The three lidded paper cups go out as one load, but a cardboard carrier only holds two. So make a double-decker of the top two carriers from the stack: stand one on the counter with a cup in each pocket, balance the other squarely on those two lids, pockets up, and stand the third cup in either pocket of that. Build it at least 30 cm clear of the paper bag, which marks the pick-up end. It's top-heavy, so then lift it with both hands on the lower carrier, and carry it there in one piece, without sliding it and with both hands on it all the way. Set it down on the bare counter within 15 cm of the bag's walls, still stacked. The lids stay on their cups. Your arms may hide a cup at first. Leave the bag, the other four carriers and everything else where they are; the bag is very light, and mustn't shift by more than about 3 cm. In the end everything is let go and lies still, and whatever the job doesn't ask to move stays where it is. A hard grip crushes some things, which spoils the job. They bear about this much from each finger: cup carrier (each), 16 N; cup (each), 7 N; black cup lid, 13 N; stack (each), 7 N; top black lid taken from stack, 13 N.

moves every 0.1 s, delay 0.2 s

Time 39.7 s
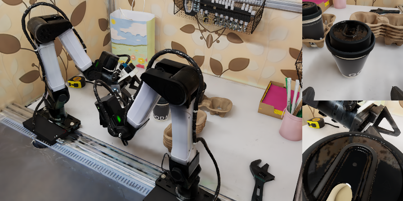C535 R471661476491531595600503509076 L493667503589533468467497406091

R506499497497500495500
R505499498
R503496498
R503495499
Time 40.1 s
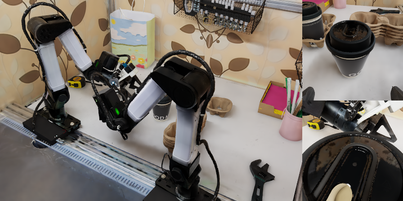C535 R472661476492535594600498509076 L493667503589533468467497406091

R502494499
R502495499
R502497499
hold
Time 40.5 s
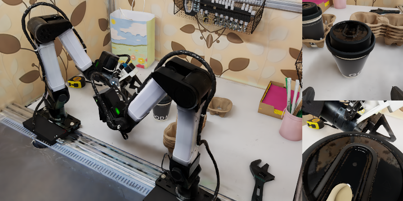C535 R472659475492534594600499509076 L493667503589533468467497406091

R501501499
R501502499
R501502499
hold
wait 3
